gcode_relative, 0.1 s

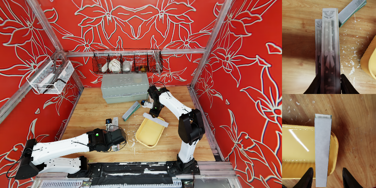R 321 -159 134, 9 5 -99, 88 -47 6, 49. L 161 115 142, 56 -1 -83, 11 -99 9, 32. Camera -134 -63 859, 67 0 -74, -3 -100 -3

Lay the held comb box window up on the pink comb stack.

T1 G91 G1 X0.5 Y-0.1 Z-3.8 A0.1 B-0.2 C0.1 S48.9
T2 G91 G1 X0.7 Y-0.1 Z-2.0 A-0.5 B-0.1 C0.0 S25.2
